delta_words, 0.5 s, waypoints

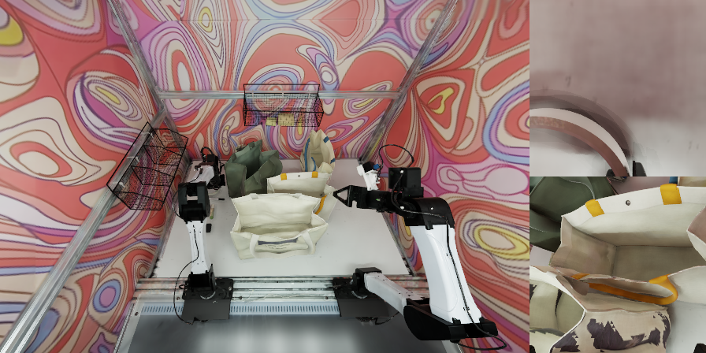R 275 545 359, -54 62 57, 83 50 25, 92. L -277 870 640, -5 96 27, 99 1 17, 7. Camera 893, -1 77 63, 100 1 0

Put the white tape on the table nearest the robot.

R right 0 L left 1 up 33 away 5 tipaway 3 close 6
